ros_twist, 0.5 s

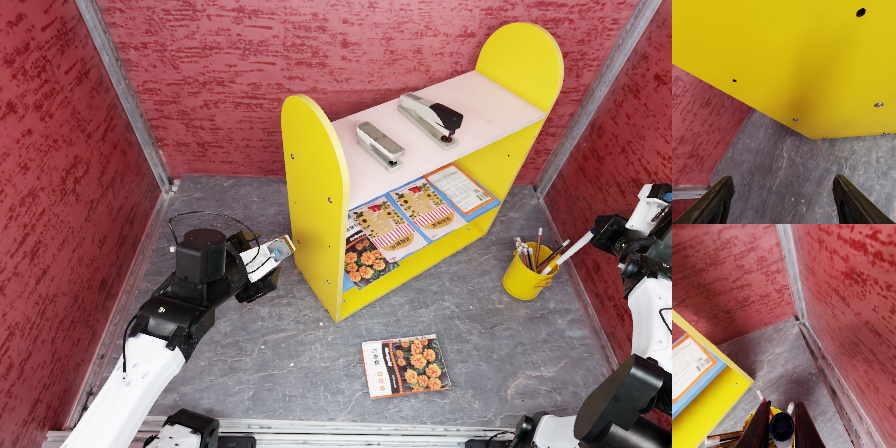R 381 -490 274, 89 -17 -42, -29 -93 -24, 15. L 298 192 258, 79 -40 -47, -61 -52 -60, 67. Camera -133 64 871, 64 -1 -77, 1 -100 2

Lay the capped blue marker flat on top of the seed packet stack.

right_twist: {linear: {x: 0.000, y: -0.001, z: 0.001}, angular: {x: 0.00, y: 0.00, z: -0.01}}
right_gripper: {position: 0.000}
left_twist: {linear: {x: 0.000, y: 0.000, z: 0.000}, angular: {x: 0.00, y: 0.00, z: 0.00}}
left_gripper: {position: 0.068}
